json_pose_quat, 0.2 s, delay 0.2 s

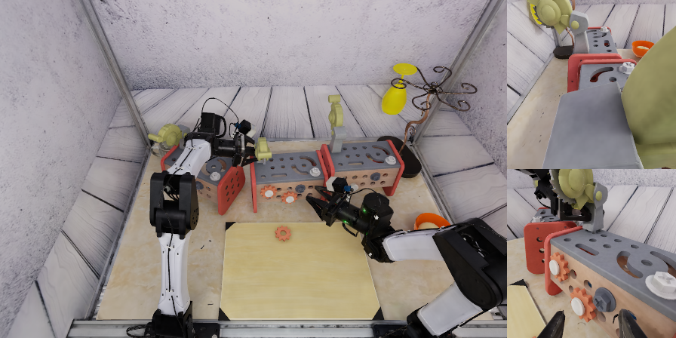R 354 -69 160, 65 75 -10, 76 -65 -1, 44. L 502 95 195, 9 -96 -25, -100 -9 -2, 34. Camera -125 94 848, 65 2 -76, 1 -100 -2
{"right": {"position": [0.354, -0.069, 0.160], "rotation": [0.282, -0.676, -0.306, -0.608], "gripper": 0.044}, "left": {"position": [0.502, 0.095, 0.195], "rotation": [0.408, 0.579, -0.540, 0.455], "gripper": 0.034}}

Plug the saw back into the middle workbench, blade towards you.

{"left": {"position": [0.501, 0.098, 0.175], "rotation": [0.402, 0.604, -0.533, 0.435], "gripper": 0.000}}
